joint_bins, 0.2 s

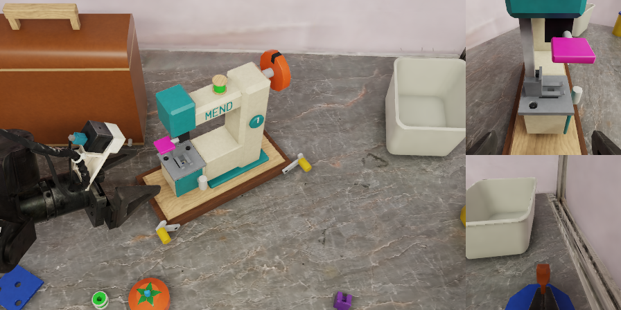R joints -38 89 17 54 -28 -8, 334 -463 108, 95 -15 -27, -15 -99 0, 2. L joints -11 97 30 45 45 17, 353 113 113, 51 -82 -27, -85 -53 0, 75. Camera -29 0 681, 59 -4 -81, -2 -100 4

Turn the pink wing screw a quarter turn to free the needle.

128 133 127 135 128 128 0 128 128 128 128 128 128 210
